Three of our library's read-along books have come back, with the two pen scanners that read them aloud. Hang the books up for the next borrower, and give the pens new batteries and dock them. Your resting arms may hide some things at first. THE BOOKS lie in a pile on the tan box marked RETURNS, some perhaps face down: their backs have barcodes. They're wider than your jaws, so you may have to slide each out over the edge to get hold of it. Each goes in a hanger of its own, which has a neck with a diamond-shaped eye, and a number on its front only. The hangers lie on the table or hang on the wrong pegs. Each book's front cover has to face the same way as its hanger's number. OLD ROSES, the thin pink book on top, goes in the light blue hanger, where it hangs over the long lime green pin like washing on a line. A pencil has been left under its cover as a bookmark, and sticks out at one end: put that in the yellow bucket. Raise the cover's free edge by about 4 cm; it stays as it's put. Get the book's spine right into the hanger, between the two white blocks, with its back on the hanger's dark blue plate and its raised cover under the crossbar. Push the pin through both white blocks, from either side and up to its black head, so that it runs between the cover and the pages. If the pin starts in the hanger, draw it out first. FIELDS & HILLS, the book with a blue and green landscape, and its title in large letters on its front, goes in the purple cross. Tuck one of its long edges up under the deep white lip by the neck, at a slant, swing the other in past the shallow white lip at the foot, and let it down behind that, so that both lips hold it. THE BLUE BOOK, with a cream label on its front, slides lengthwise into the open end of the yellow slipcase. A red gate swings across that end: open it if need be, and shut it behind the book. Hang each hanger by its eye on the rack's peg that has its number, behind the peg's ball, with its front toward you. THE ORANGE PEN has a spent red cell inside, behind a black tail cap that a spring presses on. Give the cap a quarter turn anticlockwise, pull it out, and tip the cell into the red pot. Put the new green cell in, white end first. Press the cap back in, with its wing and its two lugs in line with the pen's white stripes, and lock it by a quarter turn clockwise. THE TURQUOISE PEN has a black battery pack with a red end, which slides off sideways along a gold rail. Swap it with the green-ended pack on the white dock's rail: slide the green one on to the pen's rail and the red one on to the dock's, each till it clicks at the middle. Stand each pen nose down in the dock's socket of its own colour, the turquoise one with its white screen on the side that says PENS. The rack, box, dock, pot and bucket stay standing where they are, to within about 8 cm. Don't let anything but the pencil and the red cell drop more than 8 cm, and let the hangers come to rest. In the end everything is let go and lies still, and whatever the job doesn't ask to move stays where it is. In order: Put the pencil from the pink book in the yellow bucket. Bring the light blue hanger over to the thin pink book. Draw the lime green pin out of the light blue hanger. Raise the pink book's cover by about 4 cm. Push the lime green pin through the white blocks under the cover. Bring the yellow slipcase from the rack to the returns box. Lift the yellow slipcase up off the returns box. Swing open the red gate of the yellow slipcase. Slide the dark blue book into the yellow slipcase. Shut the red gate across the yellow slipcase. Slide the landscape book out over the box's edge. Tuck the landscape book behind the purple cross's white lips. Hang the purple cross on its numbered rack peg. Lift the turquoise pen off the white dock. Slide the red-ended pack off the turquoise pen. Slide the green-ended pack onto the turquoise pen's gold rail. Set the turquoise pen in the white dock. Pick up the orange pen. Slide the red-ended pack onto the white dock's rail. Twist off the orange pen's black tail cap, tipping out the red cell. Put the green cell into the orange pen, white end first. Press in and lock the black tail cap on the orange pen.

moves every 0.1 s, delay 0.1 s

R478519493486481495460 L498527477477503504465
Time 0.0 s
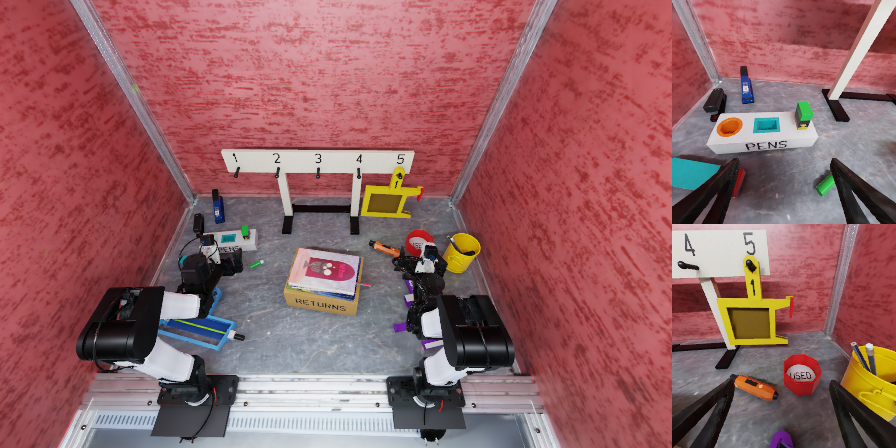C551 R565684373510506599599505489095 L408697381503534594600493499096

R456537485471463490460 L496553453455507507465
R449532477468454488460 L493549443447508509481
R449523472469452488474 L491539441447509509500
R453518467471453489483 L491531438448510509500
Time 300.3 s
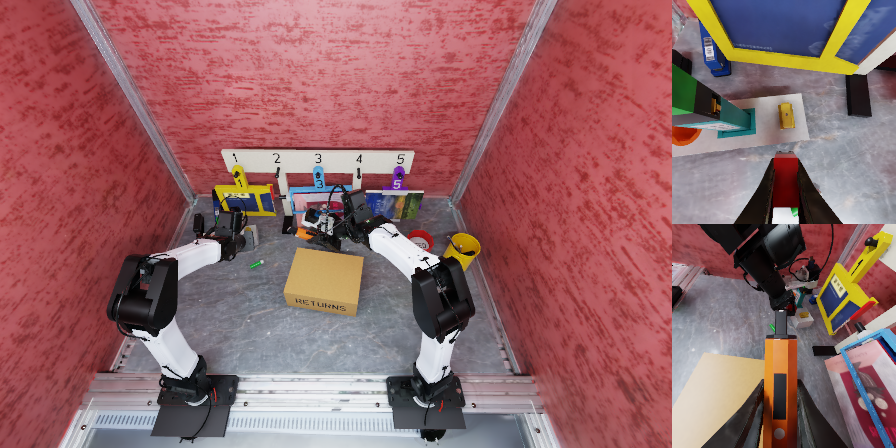C551 R479671375416551519511482598028 L418703396494576565599499510020

L502502505
L502501504
L501502503
L501502502
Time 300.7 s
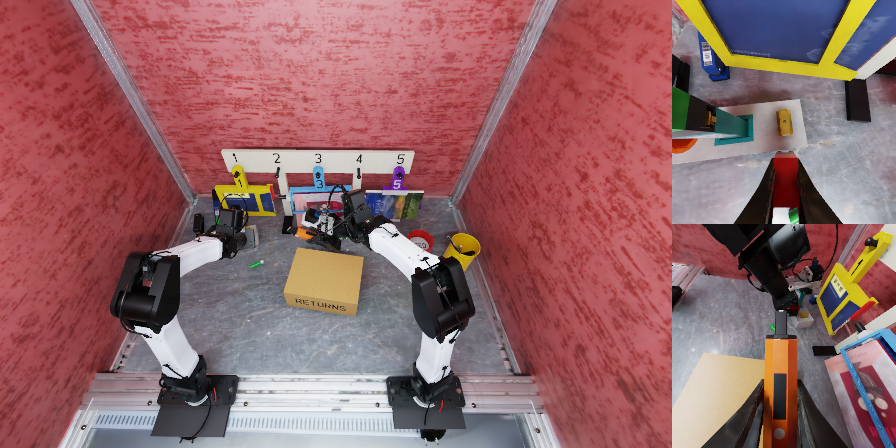C551 R479671375416551519511482598028 L419703398494576565599499510020

L501503501
L501505499
L500507498
L500506497
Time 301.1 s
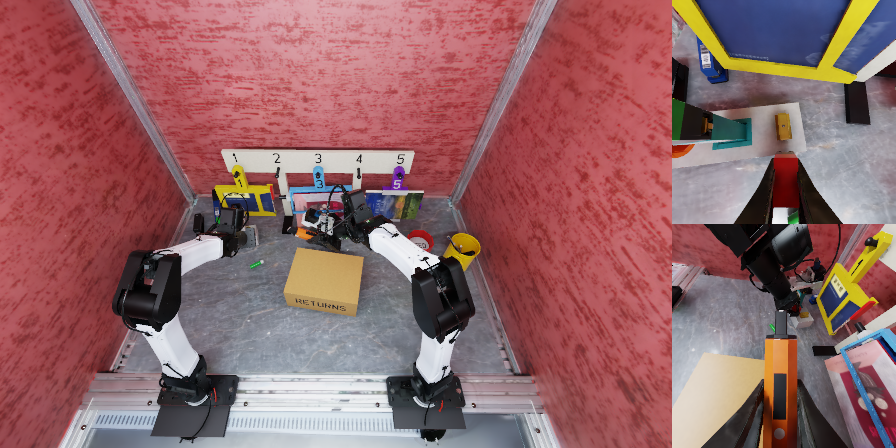C551 R479671375416551519511482598028 L419703399494576565599499510020

L500505498
L501504498
L501503498
L501503498
L500503498
L501503498
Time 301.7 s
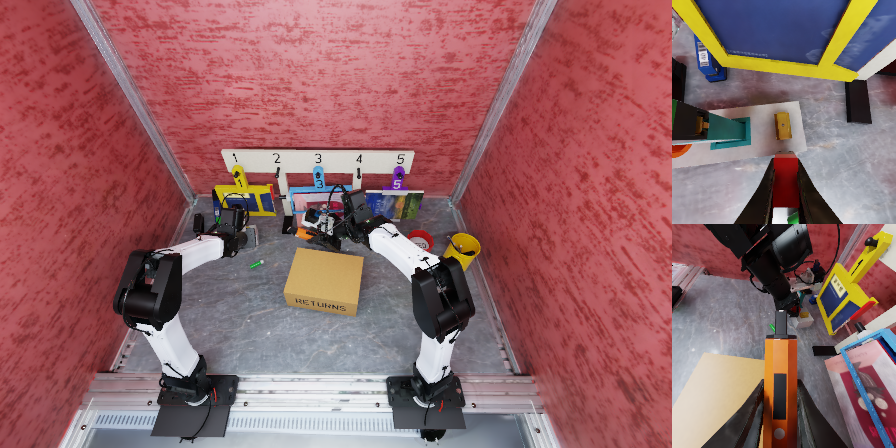C551 R479671375416551519511482598028 L419704399495576565599498510020

L501503498
L500502498
L499502498
L500502498
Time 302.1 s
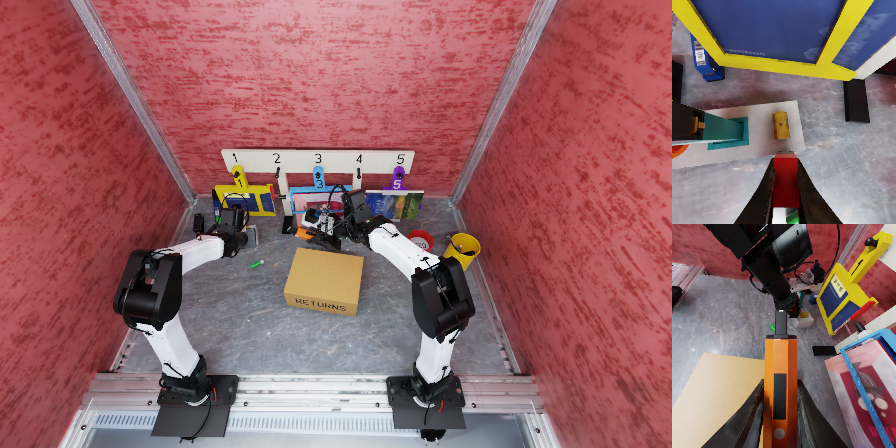C551 R479671375416551519511482598028 L420704399496576565600498509020

L500502498
L500502498
L499502498
L499502498
L499502498
L499502498
L500502498
L500501498
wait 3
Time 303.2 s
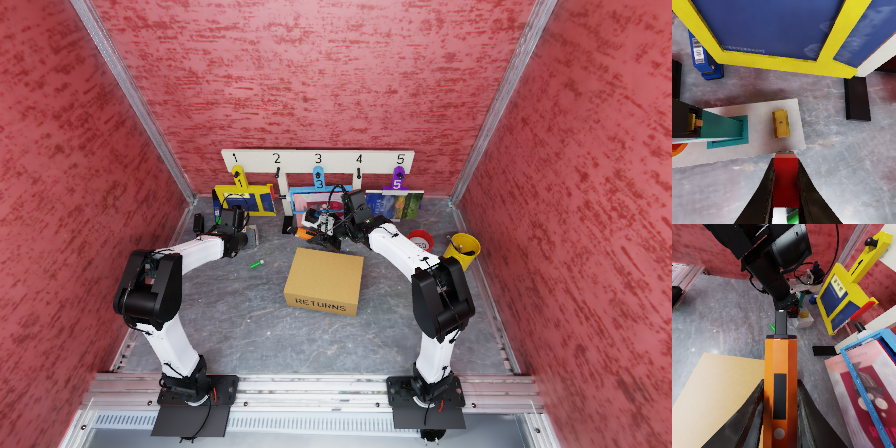C551 R479671375416551519511482598028 L420705398496577564600498509020

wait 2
L499500501
L498501502501500501490
L498502502
L499502503
L499501505
L499500507
L499498509
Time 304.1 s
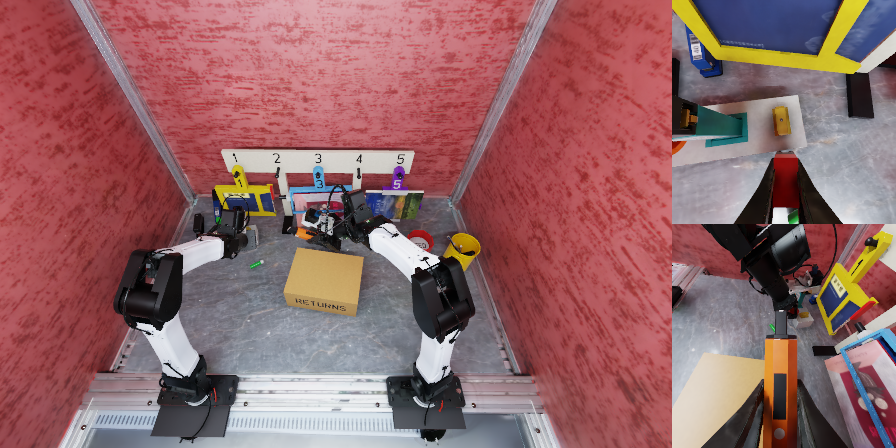C551 R479671375416551519511482598028 L419706398496577563600499509020

L499496511
L499494512
L499492514
L499493513
L499493513503500500490
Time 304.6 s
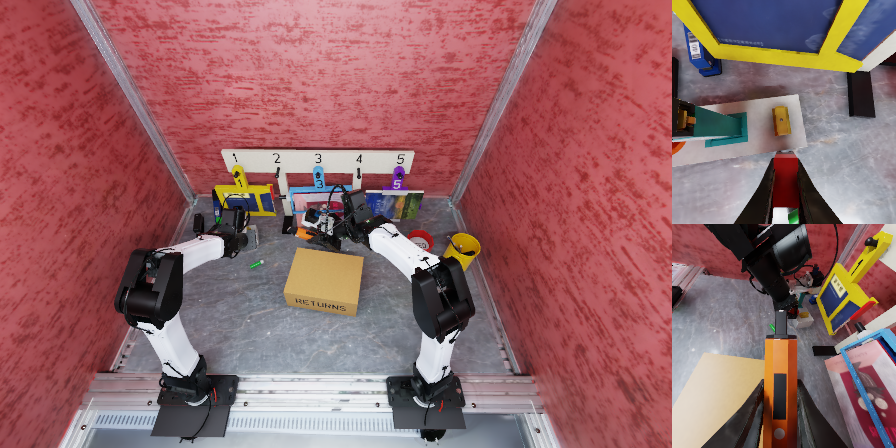C551 R479671375416551519511482598028 L419706398495578562600499508020

L499493513504500500490
L499493513504500499490
L499493513504500499490
L499493513504500499490
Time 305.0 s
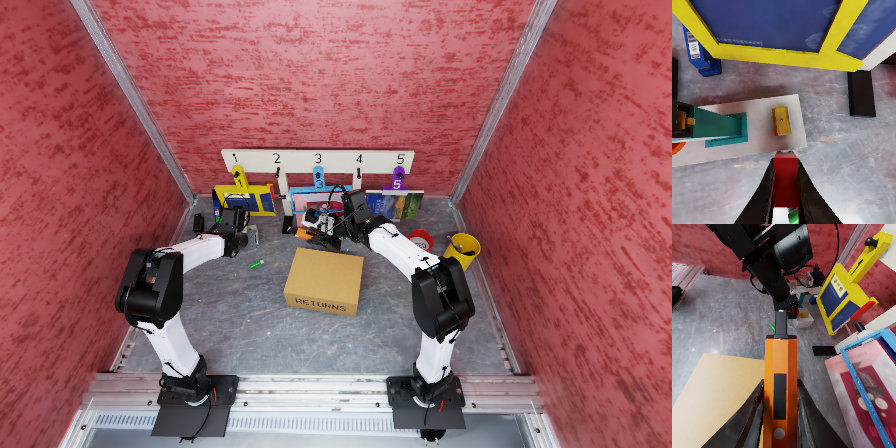C551 R479671375416551519511482598028 L419706398495579561600500508020

L499493513505499499490
L499493512505499499490
L499493512505499499490
L499496508503500499490
L499498504501500500490
L500498503
L500499501
L499495497503499500490
L499491494505498500490
L499490491505498500490
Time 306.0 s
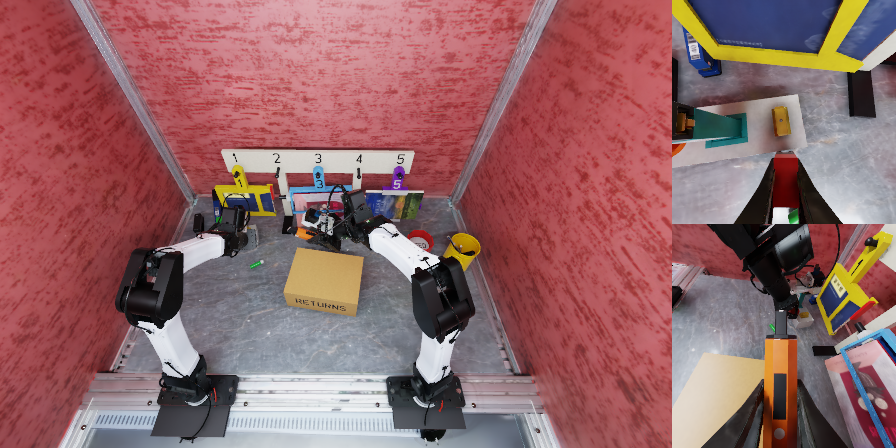C551 R479671375416551519511482598028 L419706398495579562600500508020

L499487490505498500490
L499481495507498500490
L499479501507498499490
L499482505506498499490
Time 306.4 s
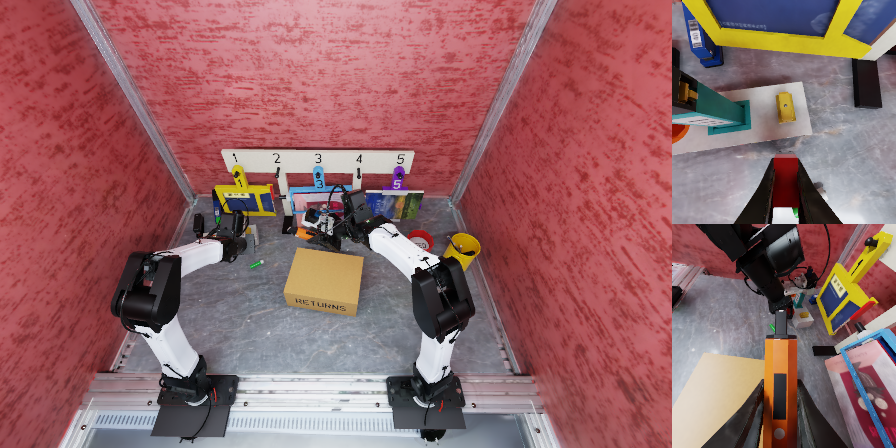C551 R479671375416551519511482598028 L419707394495579561600500508020

L499485507505498499490
L499485508505498500490
L500485508505498500490
L500485508505498500490
L500486508505498499490
L500486507505498499490
L500486507504498499490
L500487506504499499490
L500489505504499499490
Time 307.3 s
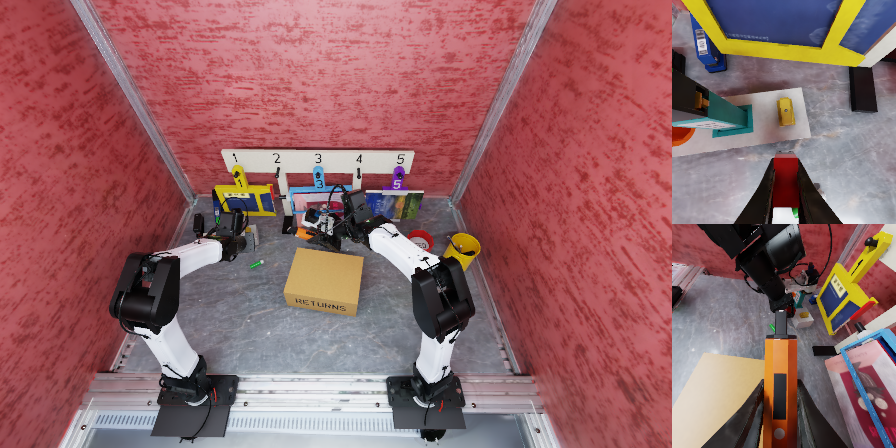C551 R479671375416551519511482598028 L419705396494577563600500509020

L500493502
L500495500
L499496499
hold
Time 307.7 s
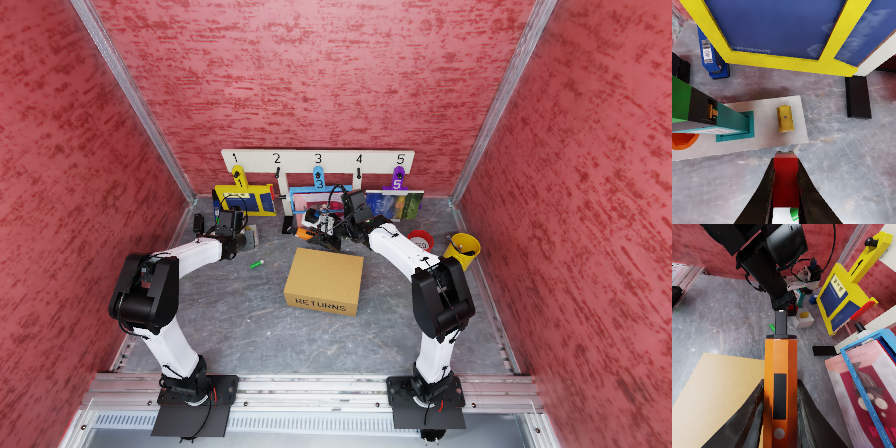C551 R479671375416551519511482598028 L419703397494576565600499510020

L500501498
L500504498
L500505498
L500504498
L500504498
L500504498
L500503498
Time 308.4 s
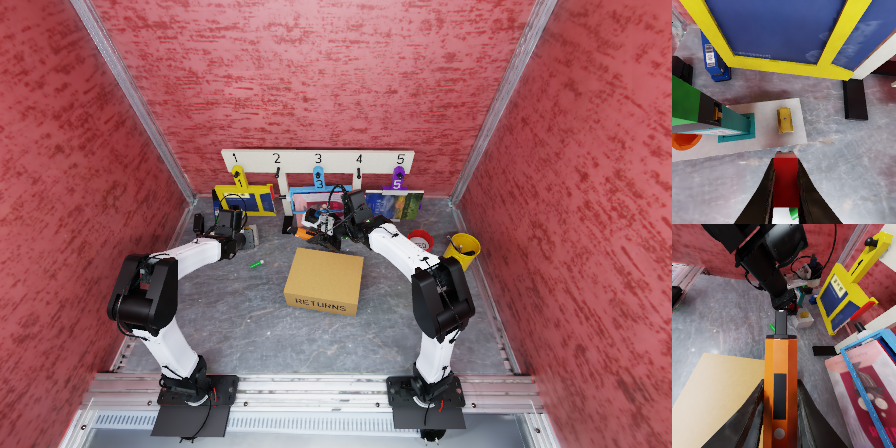C551 R479671375416551519511482598028 L419702397494575566600499510020

L500503499
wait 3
L502502497499500501490
L503503495498501501490
L502503497
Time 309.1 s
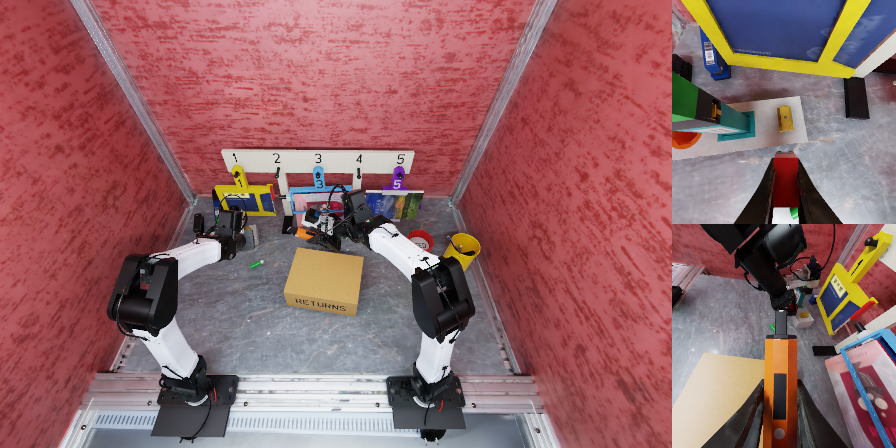C551 R479671375416551519511482598028 L419703396494575565600499510020

L502502500
hold
hold
hold
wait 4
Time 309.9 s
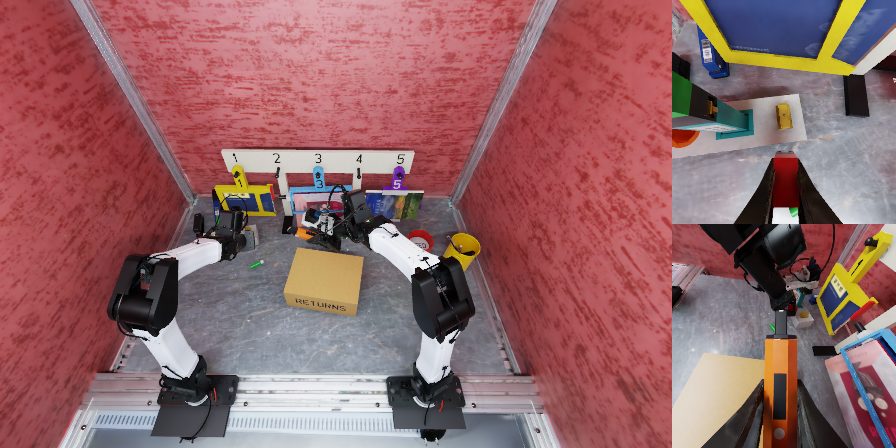C551 R479671375416551519511482598028 L419703396495576565600499509020

L499502500
L499503499
hold
hold
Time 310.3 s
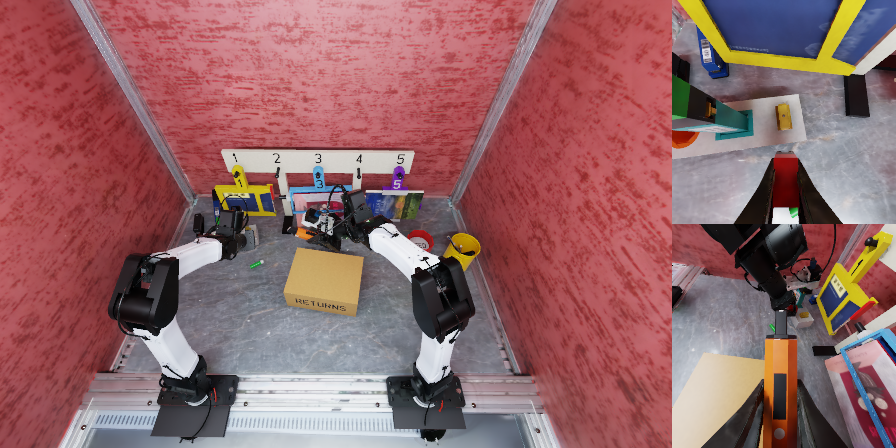C551 R479671375416551519511482598028 L419703396494576564600499509020

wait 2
L500500502500498500490
L500501503501496501490
L501500506501497500490
L501499508
L500496510
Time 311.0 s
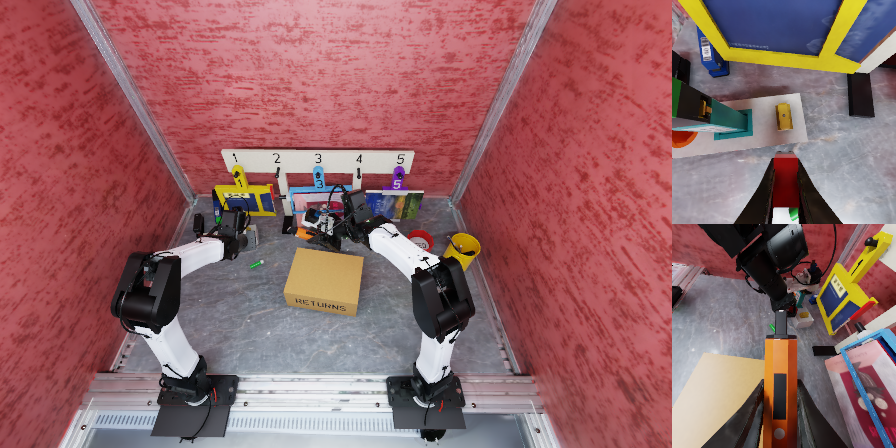C551 R479671375416551519511482598028 L419704397492577564599501510020

L499496509
L498497506
L498499504
L499501503
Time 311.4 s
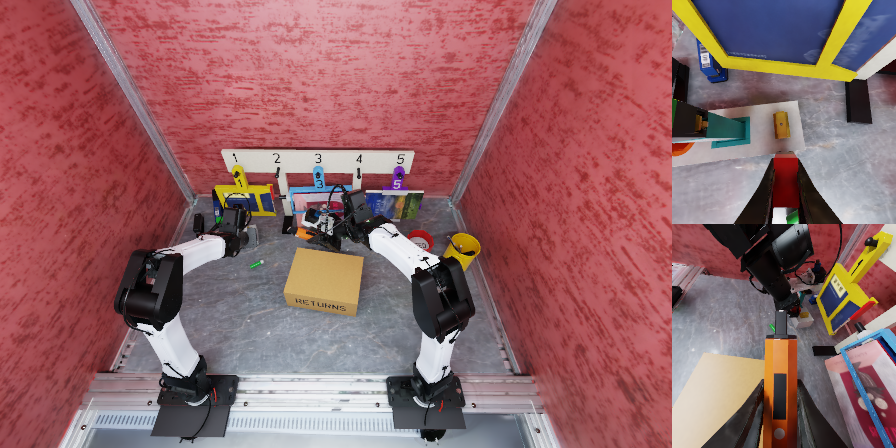C551 R479671375416551519511482598028 L420704399493576565599501511020

L499503503
L499502502
L499500502
L499497503
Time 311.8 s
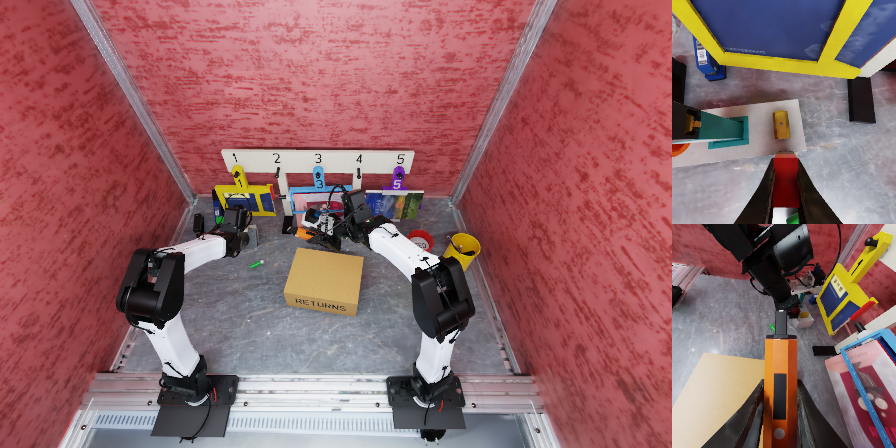C551 R479671375416551519511482598028 L420705399492577564599501511020

L499497503
L499497502
L499497502
L500497502
L500497502
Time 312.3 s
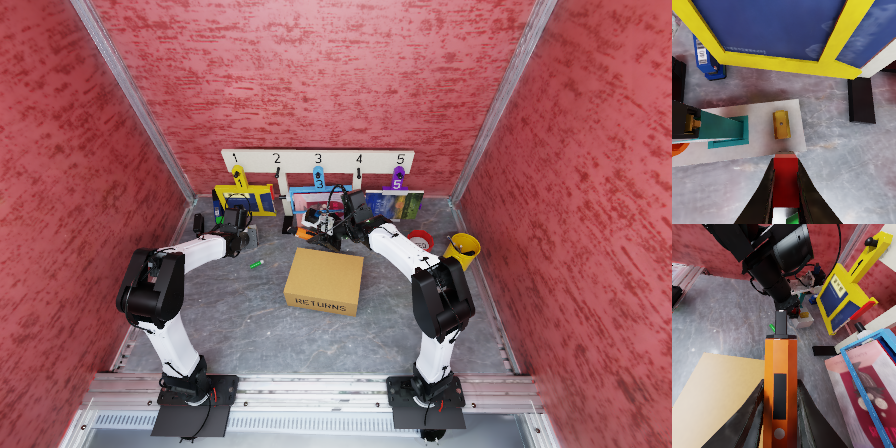C551 R479671375416551519511482598028 L420705399492577564599501511020

L501498502
L500498502
L500498501
hold
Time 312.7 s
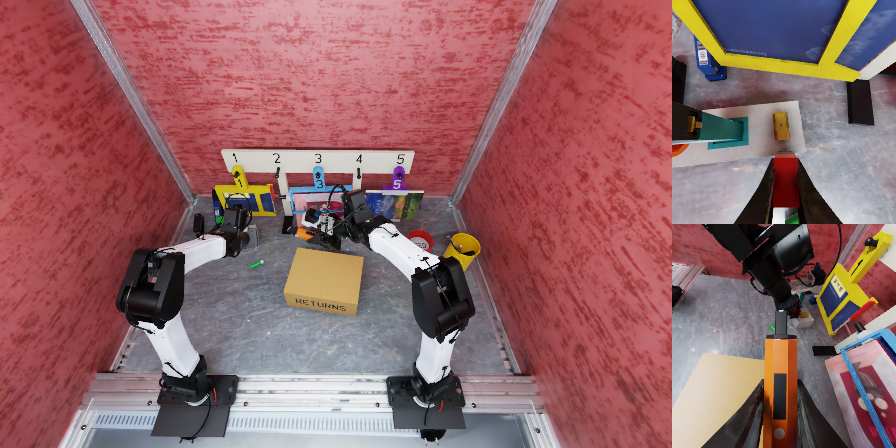C551 R479671375416551519511482598028 L420705400493576564599500512020

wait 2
L499501501
L498502501
L498502501
L498503502
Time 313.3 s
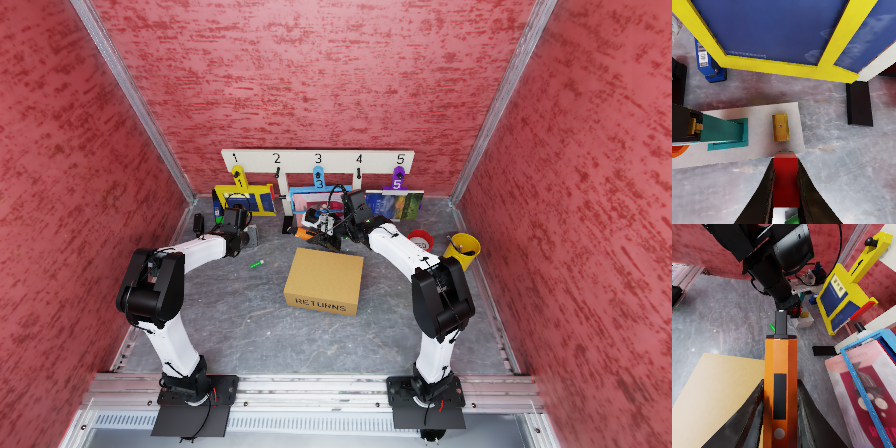C551 R479671375416551519511482598028 L420704400493576565599500512020

L498504502
L498504503
L497503505
L497502506
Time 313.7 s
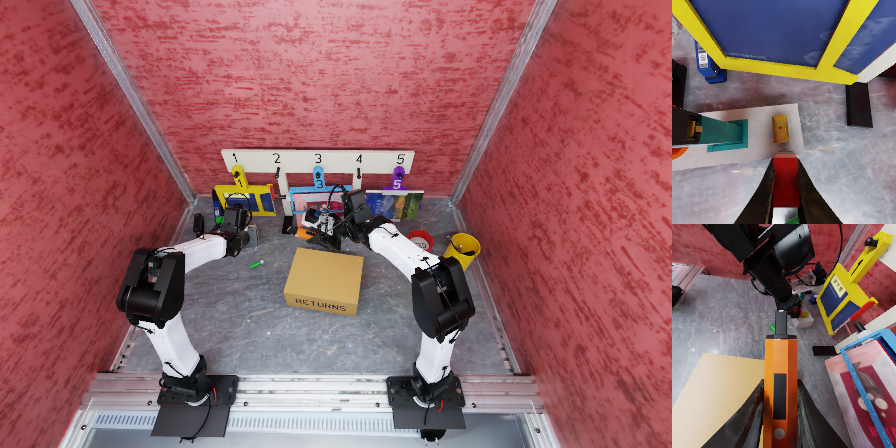C551 R479671375416551519511482598028 L420704400493575565599500512020

L497500506
L498500504
L498502501
L498504499497500501490
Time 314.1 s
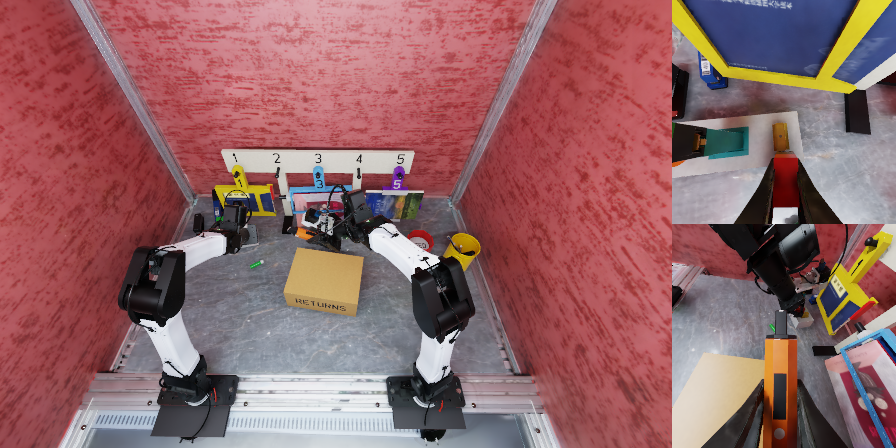C551 R479671375416551519511482598028 L420703403492575566599499512020

L498504500
L498504499
L498504499
L498504499
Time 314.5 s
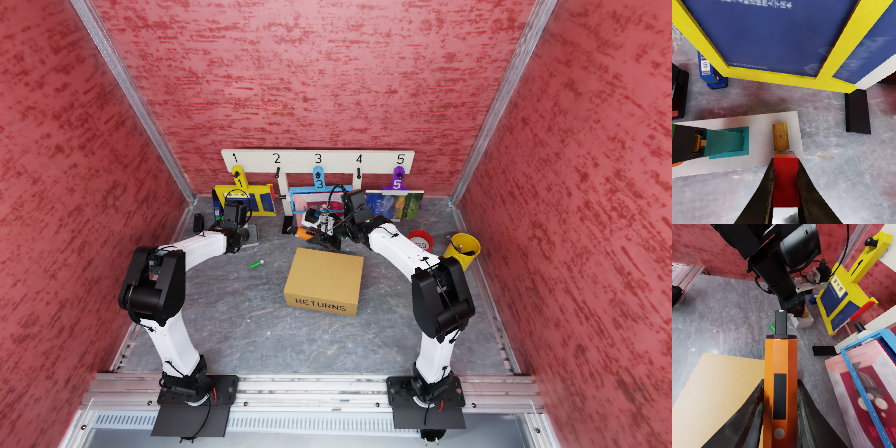C551 R479671375416551519511482598028 L420703403492575566599499512020

L498504499
L498504499
L498503499
L498501499
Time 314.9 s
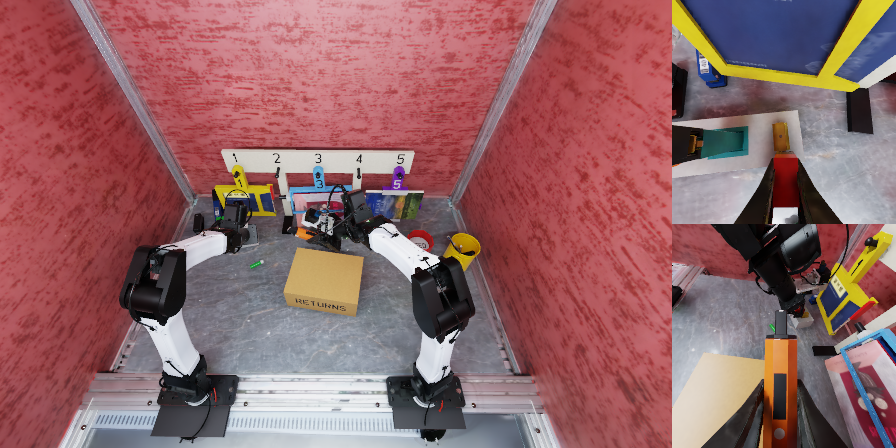C551 R479671375416551519511482598028 L419704403492576565599500512020

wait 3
L500496503502500500490
L500492507504500500490
L500491509505499499490
L500489511506499499490
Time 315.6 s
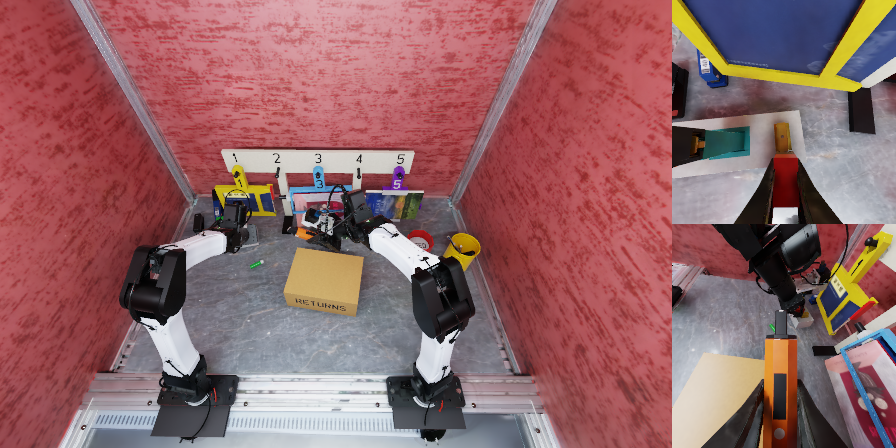C551 R479671375416551519511482598028 L419704403492576565599500512020

L500491511505499499490
L499492512505500499490
L499493513504500500490
L500493513503500499490
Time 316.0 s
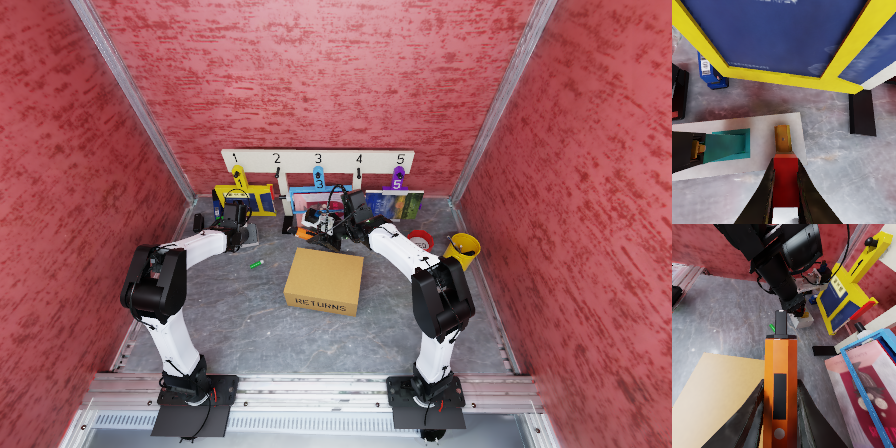C551 R479671375416551519511482598028 L419704404492576565599500513020

L501495511
L501497508501500499490
L502497507
L502497508
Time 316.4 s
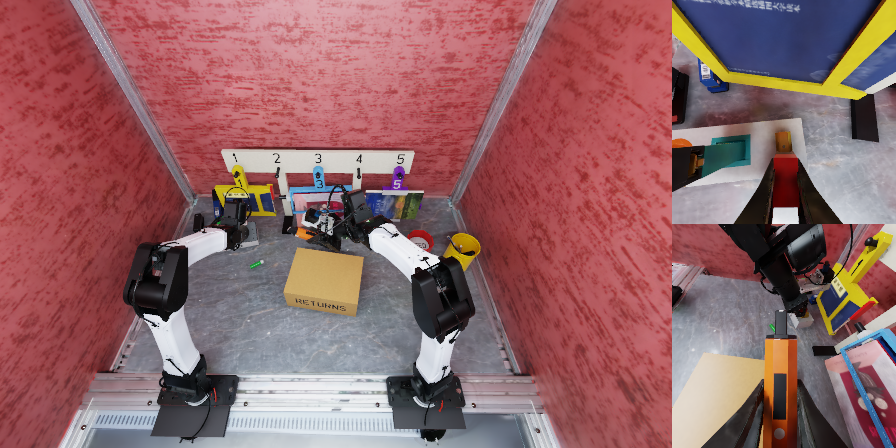C551 R479671375416551519511482598028 L418704406491576565599501513020

L502497506
L502498504
L503499502
L503499501501501499490
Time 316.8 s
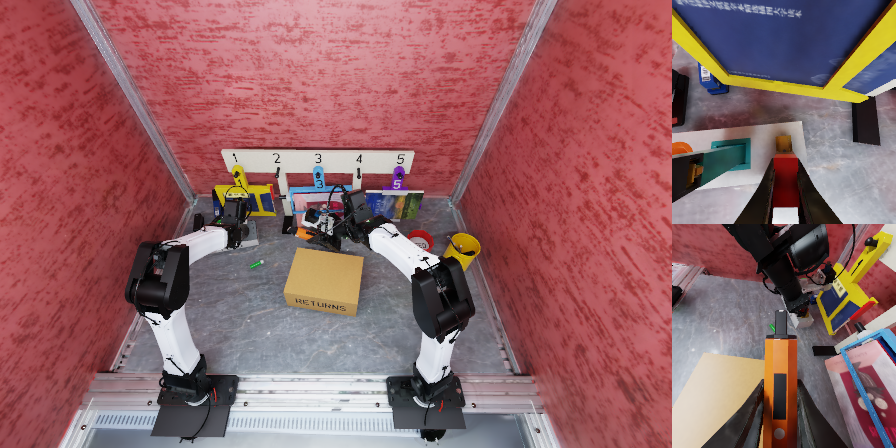C551 R479671375416551519511482598028 L418704407491576564599501513020

L503500501
L503500500
L503500500
L503500500
L503500500
L503500500
L503500500
L503500500
L502500500
L502500500
L502500500
hold
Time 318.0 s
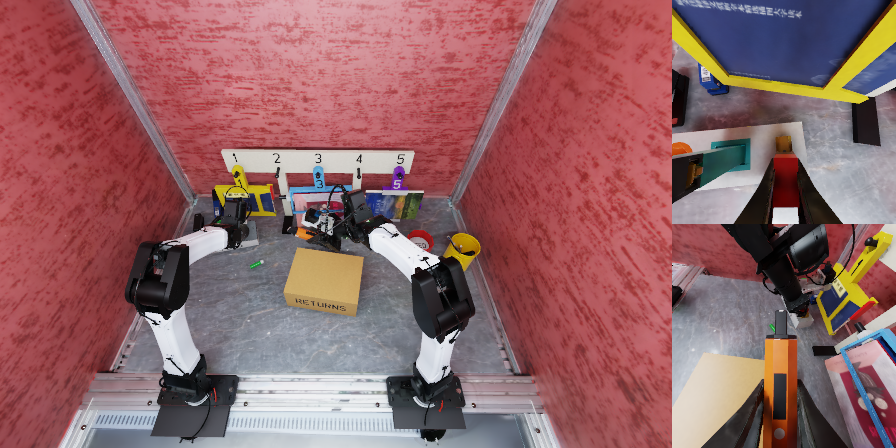C551 R479671375416551519511482598028 L418704407491576565599501513020

L501501498498498500490
L500502496498495500490
L501502496497494499490
L501503495497492499490
L502503495496492500490
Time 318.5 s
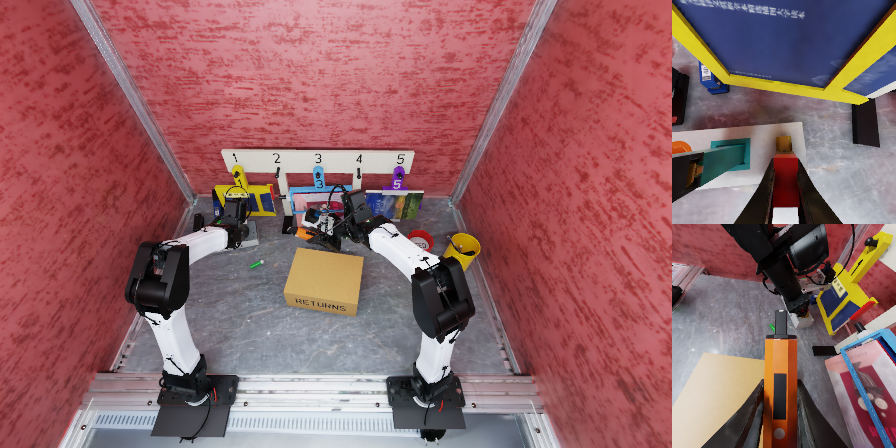C551 R479671375416551519511482598028 L418704407490575565599500515020

L503503495496493500490
L502503496496495500490
L502503497497496500490
L502503498497497500490
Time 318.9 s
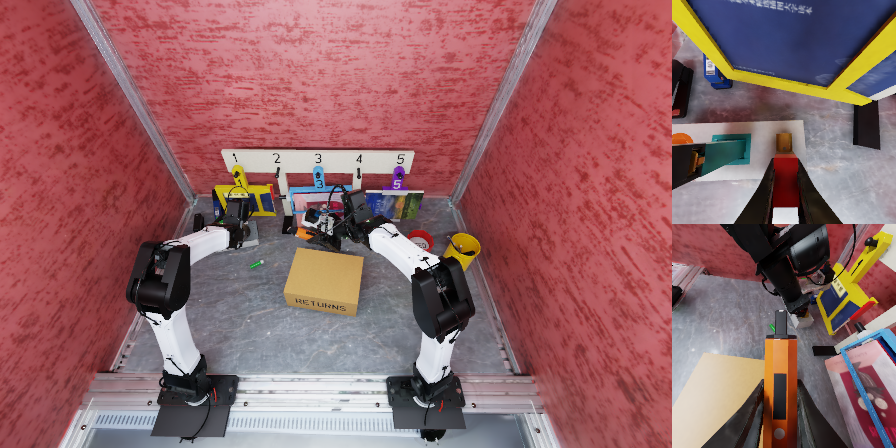C551 R479671375416551519511482598028 L418704406488576564598500519020

L502503498497497500490
L502503498497498500490
L502503498
L501503498
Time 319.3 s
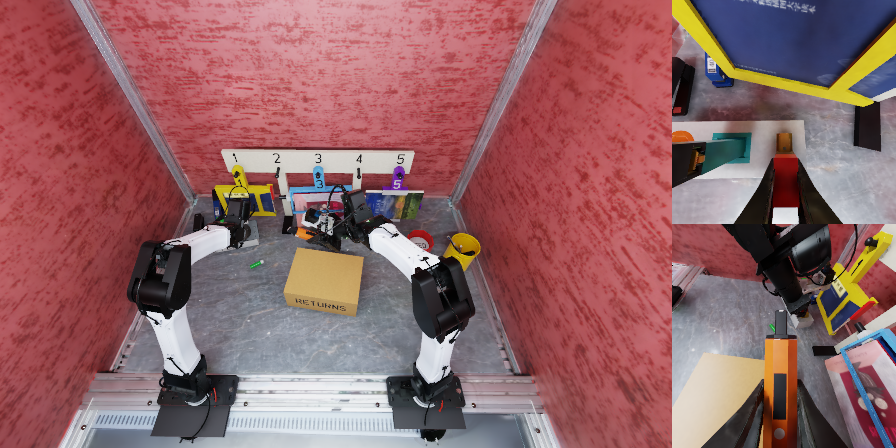C551 R479671375416551519511482598028 L418704406486577563598500521020

L501503498
L501503498
L501503498
L501503498
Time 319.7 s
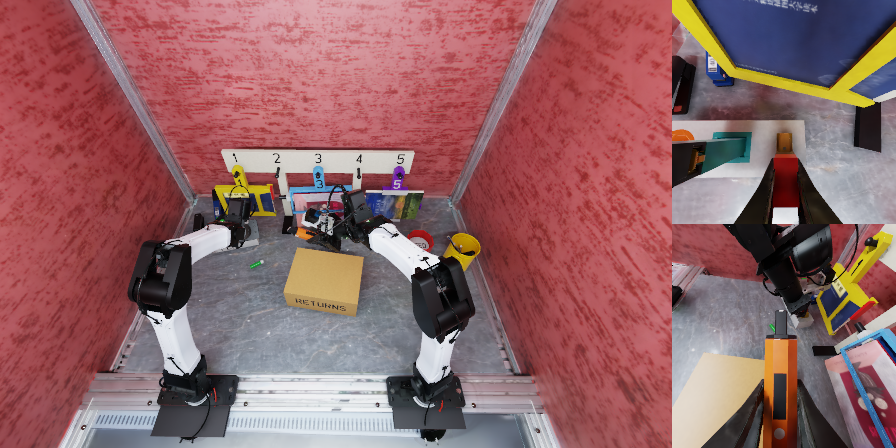C551 R479671375416551519511482598028 L418704406486577562597500522020

L501503498
L501503498
L501503498
L501503498
L501503498
L501502498
L500502498
L500503498
L500502498
L500502498
L500502498
L500502498
L500502498
L500502498
L499498504502500500490
L498494510504499500490
L498492512505499500490
L497490514505499500490
L497491515505499500490
L497492516505499500490
L497493516505500500490
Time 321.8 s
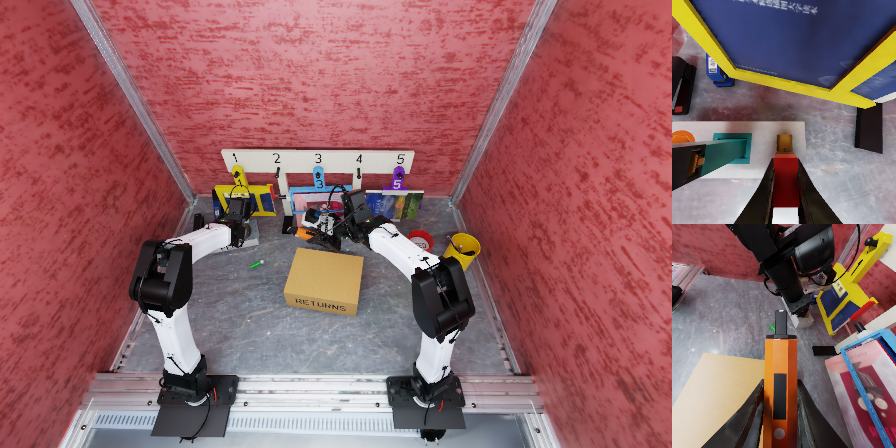C551 R479671375416551519511482598028 L418704407485577562597501523020

L497494516504500499490
L497496515504500499490
L497497516503500499490
L497498516504500499490
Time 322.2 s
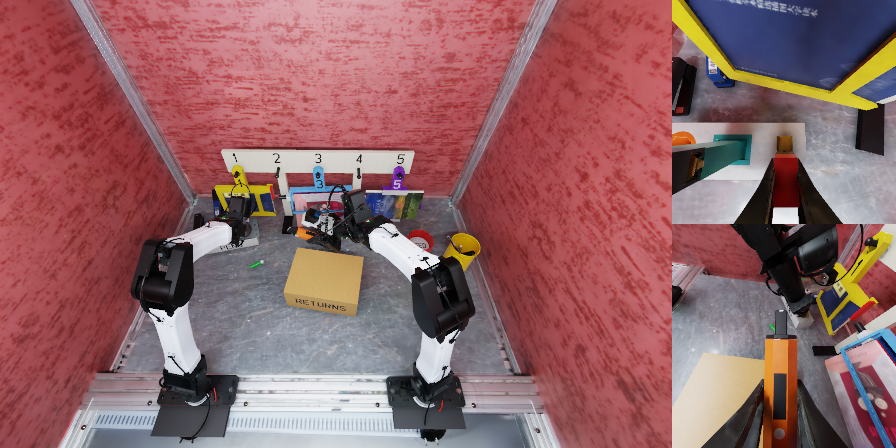C551 R479671375416551519511482598028 L418704407485578560597502523020

L496498517504500499490
L497499516505501499490
L497499516505501499490
L498500515505501499490
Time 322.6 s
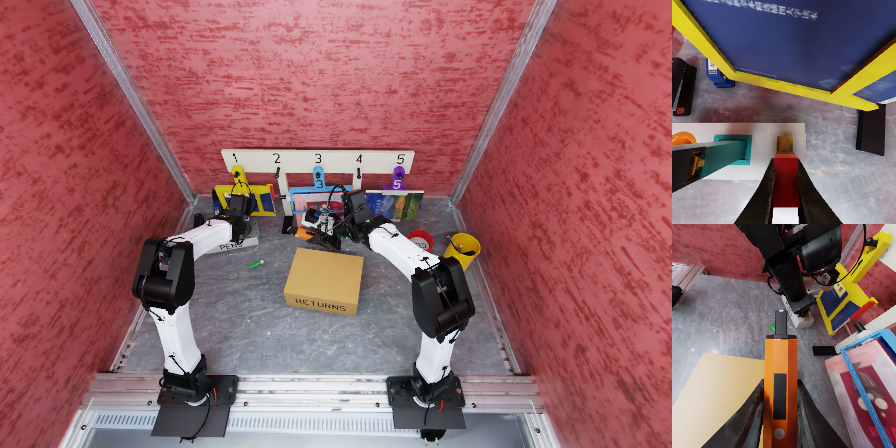C551 R479671375416551519511482598028 L418703408484579559597502523020

L498501514505501499490
L498501514504501498490
L497502513504501498490
L498502513504501498490
L499502513505501498490
L499502513505501498490
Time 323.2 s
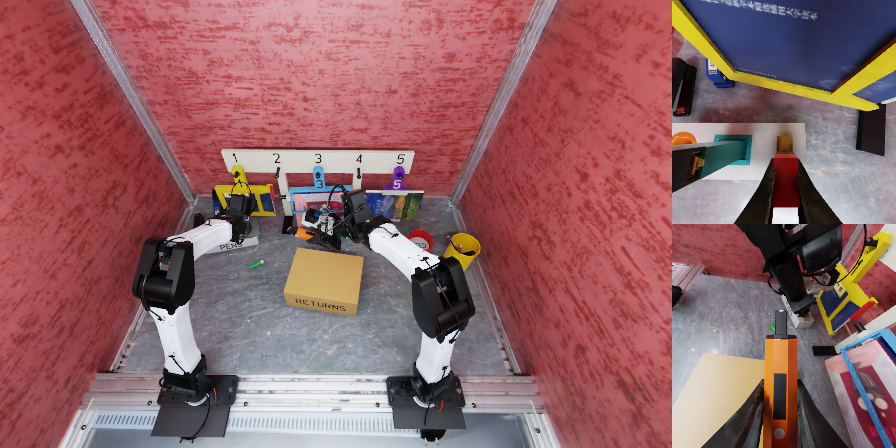C551 R479671375416551519511482598028 L418703408484579559597502523020

L498502513504501498490
L498502513504501498490
L498502513504501498490
L499502513504501498490
L499502513505501498490
L497497515506500499490
L495493518508500499490
L494489520510499499490
L493485521511499499490
L494481523512499499490
L493477525513498500490
L494478525513498500490
L494478525513498500490
L494478525513499499490
L494478525513499499490
L495478524513499499490
L494478524513499499490
L494478524513499499490
L494478524513499500490
L494478522514498499490
L494477519514498499490
L494478516514498499490
L494479513514498499490
L494479513513498499490
L493479511512498499490
L493479509511498499490
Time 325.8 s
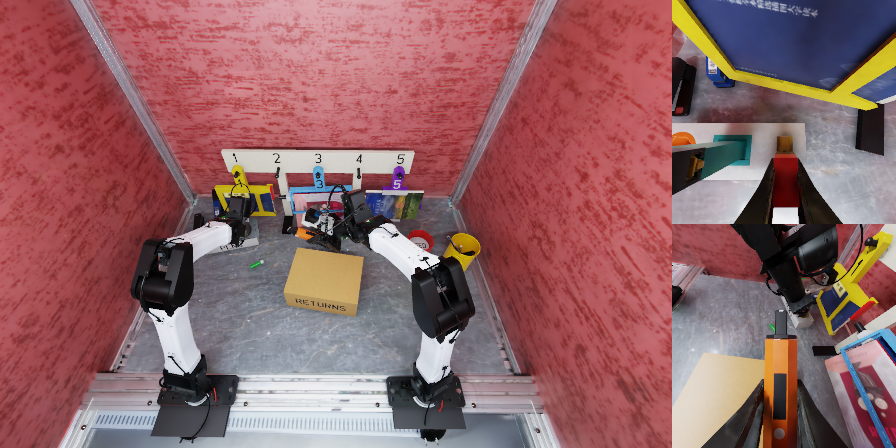C551 R479671375416551519511482598028 L418704407485578561597501523020

L492479510511498499490
L493479510510498499490
L492479510510498499490
L493479510510498499490
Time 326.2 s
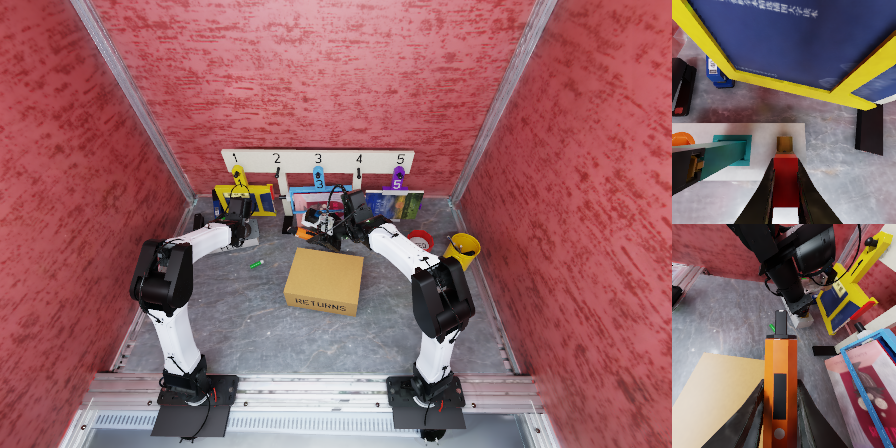C551 R479671375416551519511482598028 L418704407485577562597501523020

L493479510509498499490
L493479510509498500490
L494479510509498500490
L494480510508498500490
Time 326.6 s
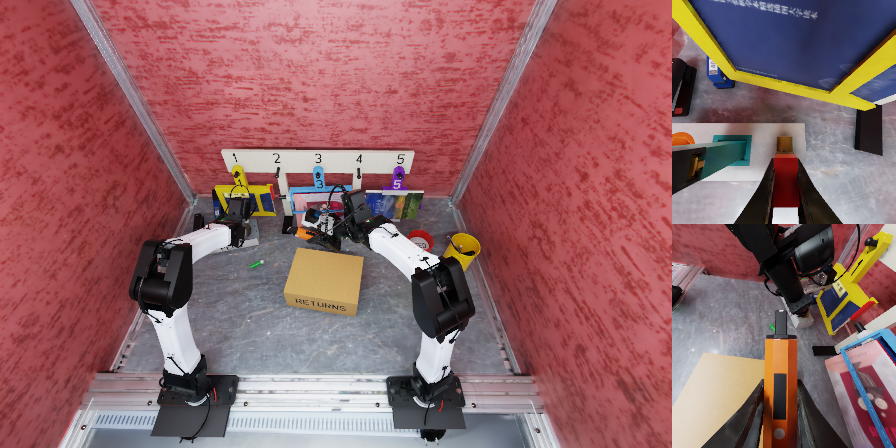C551 R479671375416551519511482598028 L418704407485577563597500523020

L495480510508498500490
L495480510507498500490
L495481509507498500490
L495481509507498500490
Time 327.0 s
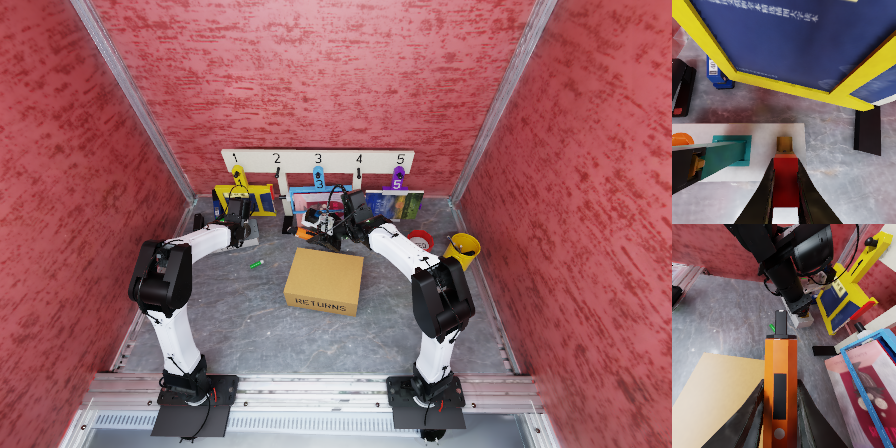C551 R479671375416551519511482598028 L418703407486576563597499523020

L496483508506498501490
L498487507505499501490
L500490506504499501490
L500490506504500501490
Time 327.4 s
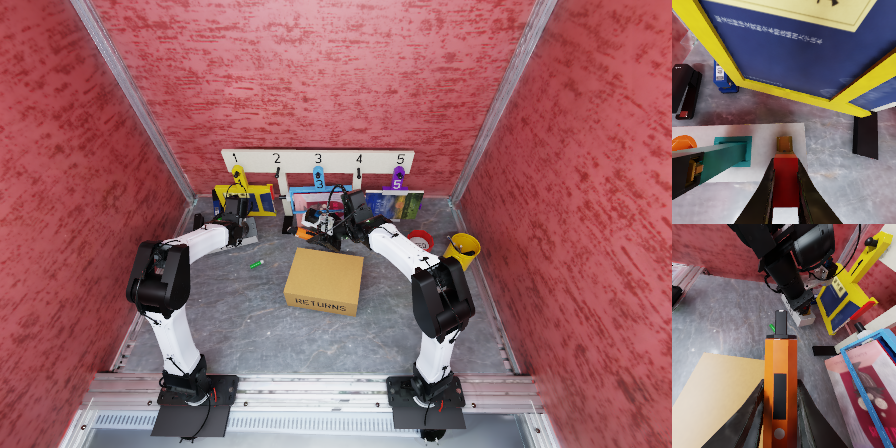C551 R479671375416551519511482598028 L417701408486575565597498524020

L501490506504500501490
L501494504502499501490
L500498502500498501490
hold
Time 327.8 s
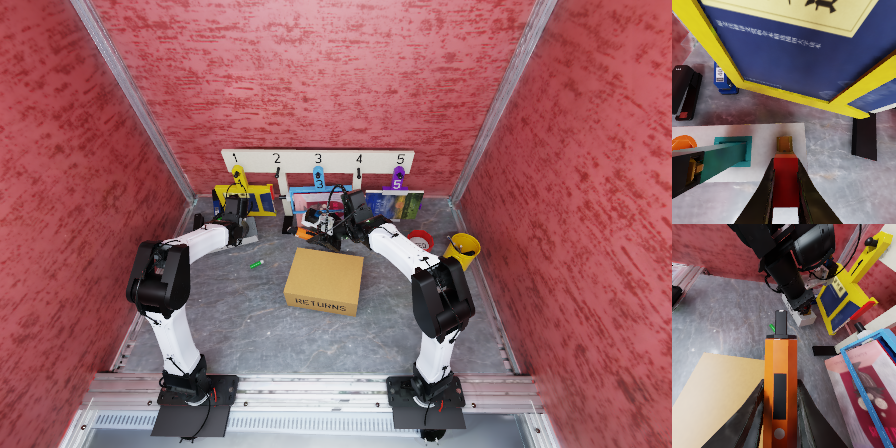C551 R479671375416551519511482598028 L417701408486574566597498524020

L501502500498498502490
L501505499497498502490
L501507499496498502490
L501509498495498503490
